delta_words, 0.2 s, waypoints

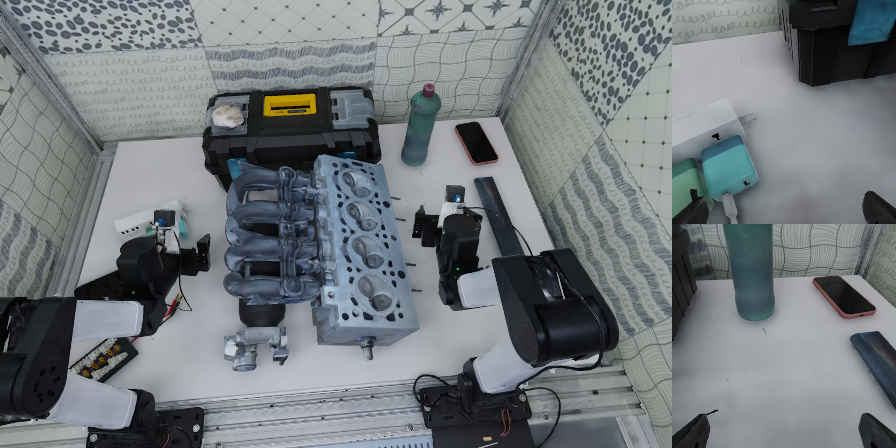R 231 742 495, 9 33 94, 100 -4 -8, 88. L -341 760 441, 4 43 90, 100 5 -7, 88. Camera 826, -1 85 53, 100 1 0

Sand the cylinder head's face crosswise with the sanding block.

R right 3 up 1 away 1 tipnear 1
